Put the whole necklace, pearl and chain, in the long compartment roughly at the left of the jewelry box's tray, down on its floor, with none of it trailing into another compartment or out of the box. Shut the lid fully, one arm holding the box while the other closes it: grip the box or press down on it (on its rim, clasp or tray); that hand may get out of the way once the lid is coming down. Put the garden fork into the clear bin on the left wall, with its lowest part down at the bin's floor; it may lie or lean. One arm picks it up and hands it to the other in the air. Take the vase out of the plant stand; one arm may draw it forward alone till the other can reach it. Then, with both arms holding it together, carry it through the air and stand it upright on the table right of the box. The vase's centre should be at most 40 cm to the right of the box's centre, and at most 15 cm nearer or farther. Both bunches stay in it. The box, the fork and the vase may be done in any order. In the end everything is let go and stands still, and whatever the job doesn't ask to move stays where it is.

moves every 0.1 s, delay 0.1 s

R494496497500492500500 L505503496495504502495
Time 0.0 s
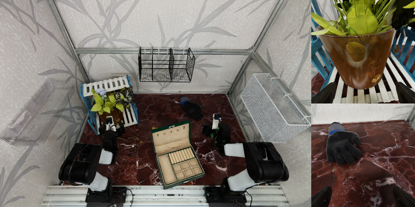C549 R591704379501547588600504497094 L433690375478517596597505522093

R488492494500485500500 L510505492489508503495
R478483490501472500495 L517509484480516506490
R468475486503461500495 L524514479473521508491
R460472483503453499493 L528524476466525510490
R455471483503449499495 L530532474461527511491
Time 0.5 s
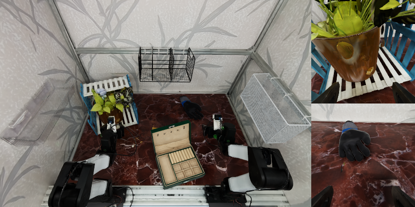C549 R587701376482547586598504518088 L438688371489528595599512507080

R452469481503446500494 L530536470458528512490
R452470477502445501500 L530535466458528512490
R452472472501445501494 L530532463459528512490
R453476468500446502500 L529528461460528511490
R455481464498446502495 L530527460460529511490
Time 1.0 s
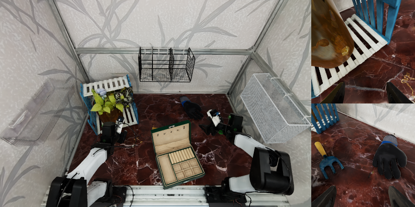C549 R574688374437546563570499571079 L448696364510566574593521469062

R456482461496447503500 L528526459460529511490
R462483462496455504500 L527523458462528510490
R467484461496463505500 L526521458463527510490
R479489464495476506500 L522524463469523508490
R486491473495486506500 L518527469474519507491
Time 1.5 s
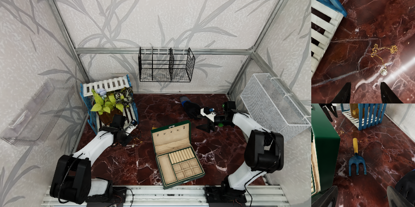C549 R562682369416549522524496597075 L459704353517593533573511432044

R491492480495493506500 L510525477482512504494
R493492487496496506500 L507521487489507502500
R493492491497497506500 L504509495495503500500
R494492493497497506500 L504503497498502499500
R495493495497498505500 L503500497
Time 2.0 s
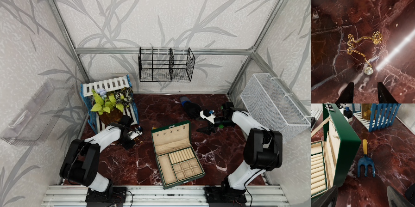C549 R561682364413548514515498599075 L462713347514598513564501423037

R496495497497499503500 L503500497
R498498498 L503500496
L503500496
L503500495
L502500496
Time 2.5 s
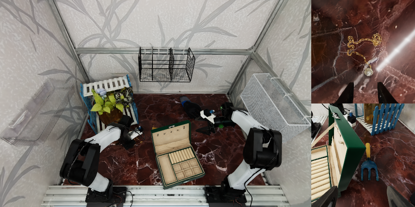C549 R559680363411545512514502599075 L463713348515598514563501422037

L500500496
L499500497
hold
hold
hold
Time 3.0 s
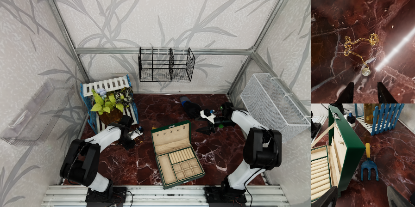C549 R559680363411544512514502599075 L463713347516598513563500422037

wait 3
L504502503
L508504505
L508510506
L507514506
L505516508
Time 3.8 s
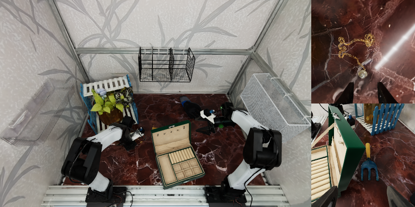C549 R559680363411544512514502599075 L464715346515598510561499421037

L503519507502498500500
L502517504501498500495
L501513502501498500495
L501506502501498500495
L501506502501498500495
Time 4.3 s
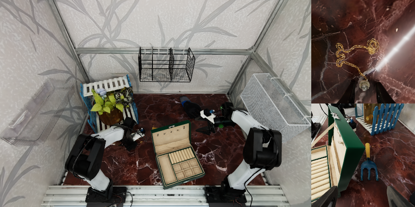C549 R559680363411544512514502599075 L465719348515598511561499421032

L500506501501498500495
L500506499500498500495
L500507498500498500495
L500506498499498500495
L500506497499498500495
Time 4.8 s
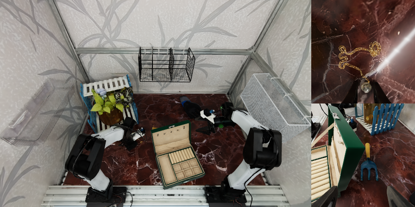C549 R559680363411545512514501599075 L465719349516598513561500421024

L499506497499498500495
L499506497499499501495
L499506496499499501495
L499506496498499501495
L498506496498499501495
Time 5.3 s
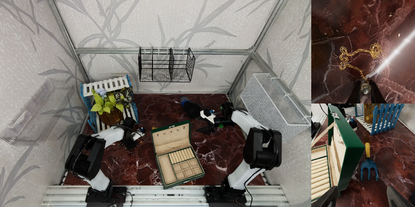C549 R559680363411545512514501599075 L466719349516598513562500422016

L498506496498500501495
L498506496498500501495
L498506496498500501495
L498506495498500501508
L498500495
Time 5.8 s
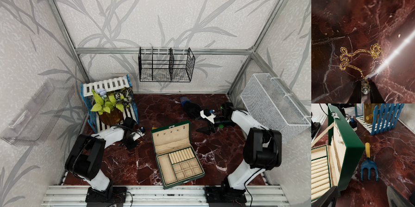C549 R559680363411545512514501599075 L466719349516598514563500422014

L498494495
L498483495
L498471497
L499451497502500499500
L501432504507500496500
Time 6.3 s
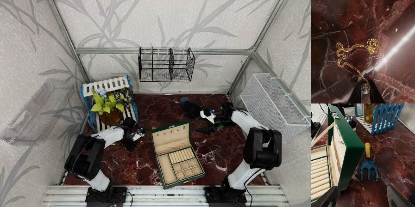C549 R559680363411545512514501599075 L465718347515598510563498422014

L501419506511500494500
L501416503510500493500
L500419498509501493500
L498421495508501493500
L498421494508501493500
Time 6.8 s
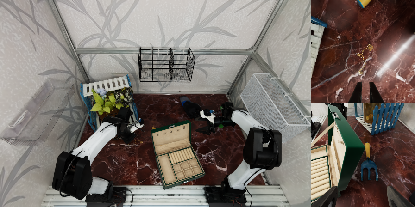C549 R559680363411545512514501599075 L466691350522595522563504423013

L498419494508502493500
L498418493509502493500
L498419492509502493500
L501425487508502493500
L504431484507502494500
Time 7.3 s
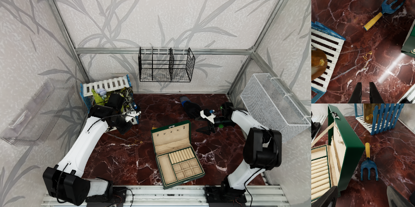C549 R559680363411545512514501599075 L467662351530590532564507423013

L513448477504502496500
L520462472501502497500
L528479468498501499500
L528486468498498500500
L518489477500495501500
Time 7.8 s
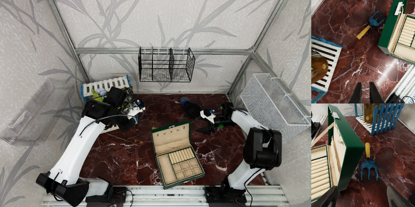C549 R559680363411545512514501599075 L476648343535588532559505420013

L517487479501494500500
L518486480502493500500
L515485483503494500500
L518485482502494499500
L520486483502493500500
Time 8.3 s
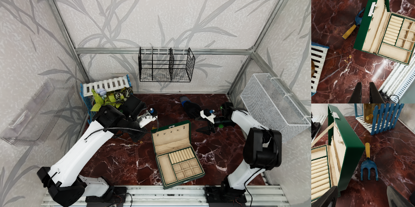C549 R559680363411545512514501599075 L487649332533590527558503418013

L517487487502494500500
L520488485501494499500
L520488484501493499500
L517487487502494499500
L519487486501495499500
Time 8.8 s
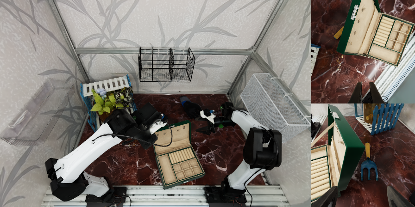C549 R559680363411545512514501599075 L498649324531592524558502419013

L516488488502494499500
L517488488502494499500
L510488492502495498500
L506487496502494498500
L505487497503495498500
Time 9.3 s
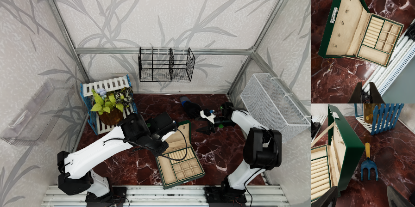C549 R559680363411545512514501599075 L506649317529593522559500420013

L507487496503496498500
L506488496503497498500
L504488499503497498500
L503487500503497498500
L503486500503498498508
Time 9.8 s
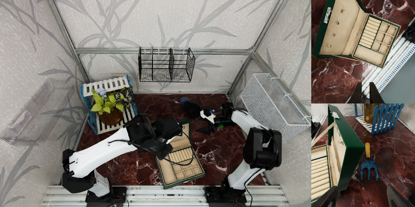C549 R559680363411545512514501599075 L510649314528594521561500421013

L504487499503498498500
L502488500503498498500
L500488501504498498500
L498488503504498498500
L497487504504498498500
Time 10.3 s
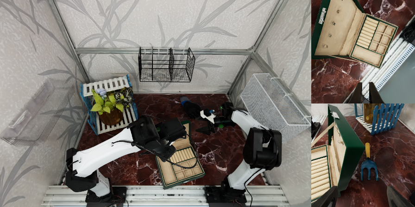C549 R559680363411545512514501599075 L512649312528594520561499421011

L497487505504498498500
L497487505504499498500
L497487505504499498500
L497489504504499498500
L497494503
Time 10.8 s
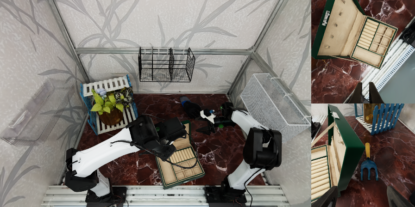C549 R559680363411545512514501599075 L512647313529593522562500422011

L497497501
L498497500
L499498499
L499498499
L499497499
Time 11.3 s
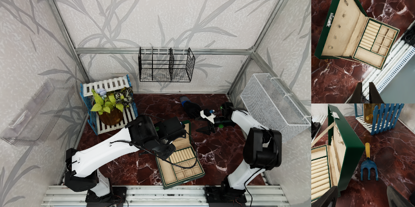C549 R559680363411545512514501599075 L512647313528593524563502422011

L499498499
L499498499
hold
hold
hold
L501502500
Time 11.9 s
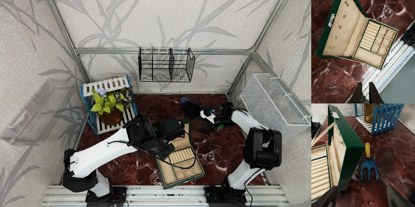C549 R559680363411545512514501599075 L511646313529592525563501422011

L501501500
L501501500
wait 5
L492509506498496501505
L482516512497493501500
L467528521496486502509
L456531529496482500500
L454533532496480499506
L456535532497480498506
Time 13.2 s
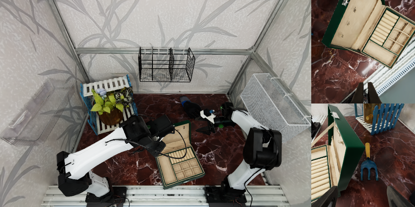C549 R559680363411545512514501599075 L499657320519595524574502433009

L461539531497482498508
L463542531497483499505
L465545531498484499507
L467547531498485498505
L468549530499487498507
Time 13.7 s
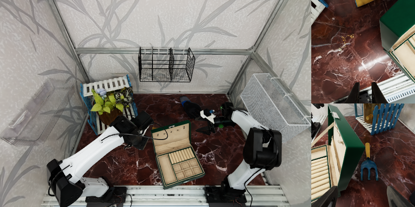C549 R559680363411545512514501599075 L479675332509597521591501458020

L469549530500487498505
L471550531501488498507
L471552532500488499505
L477554530500490499505
L482554528500492499500
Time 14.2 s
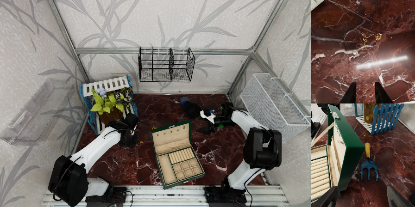C549 R559680363411545512514501599075 L464697342502598518598501479030

L492542521502497498500
L499531518503499498500
L502517513504501498500
L502509509503501498500
L501505504
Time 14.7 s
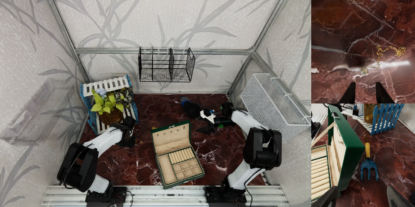C549 R559680363411545512514501599075 L460711347502598519599501484032

L500504501
L499505499
L498505498
L498505497
L498504497
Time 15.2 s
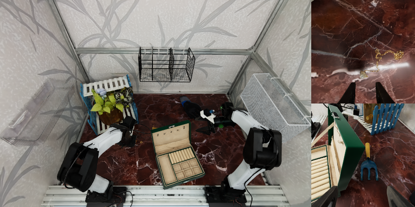C549 R559680363411545512514501599075 L461711349503598521599500484032

L499502498
hold
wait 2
L500502501499496500500
L500504501499492500500
L500507502500485500500
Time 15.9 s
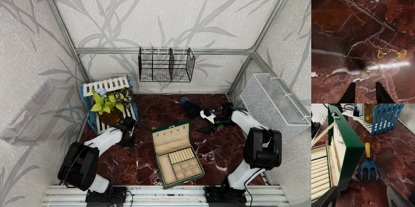C549 R559680363411545512514501599075 L460712348502598519599501484032

L500507504501479500500
L500509504501480500500
L499510503501484501500
L499508502502488501500
L499507502502492502500
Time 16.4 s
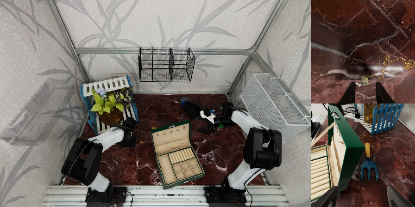C549 R559680363411545512514501599075 L460716348500598517600499503032

L500507502502495502500
L500509502502497502500
L500507502502498502500
L499504502502498501495
L500501503502498501495
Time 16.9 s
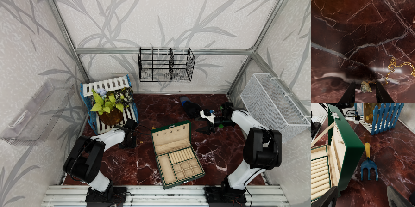C549 R559680363411545512514501599075 L460719348499598518600500507031

L500500502501498501495
L500500501501498501495
L500500501501498501495
L500500501501499502495
L499500500500499502495
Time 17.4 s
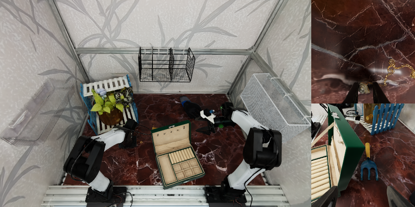C549 R559680363411545512514501599075 L460719349499598519600500508022

L499500500500499501495
L499500500500500501495
L499500500500500501495
L499500499500500501495
L499500499500500500495
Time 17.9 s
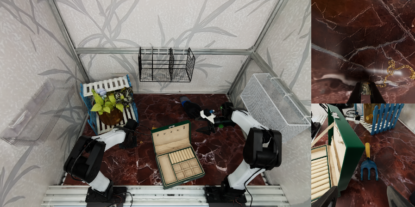C549 R559680363411545512514501599075 L460719349498598520600500508014

L499501499500500500495
L499501499499500500495
L499500499499500500495
L499500499499500500507
hold
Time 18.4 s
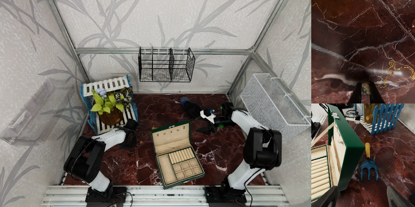C549 R559680363411545512514501599075 L460719349497598520600501508013

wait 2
L501495500
L501490500
L501479500500501500500
L502469501501502499500
L506451503505507498500
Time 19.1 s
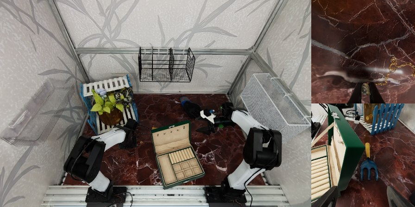C549 R559680363411545512514501599075 L460718348496598517600502508013

L509438502508513497500
L511429500509518497500
L513427496509521497500
L513429493508523497500
L513430491507524497500
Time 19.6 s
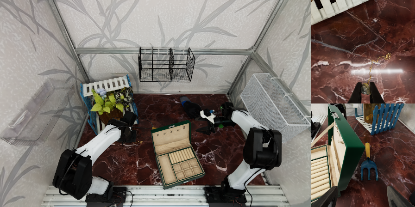C549 R559680363411545512514501599075 L462696350502596527600500494013

L513430490507525497500
L514429489507525497500
L514429488508525497500
L514429487508525497500
L516434483507525497500
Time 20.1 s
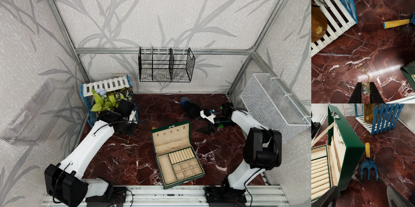C549 R559680363411545512514501599075 L466670350512593535595500468013

L518439479507524497500
L522451471505523497500
L524461466504521497500
L526471461502517497500
L526476459503514496500
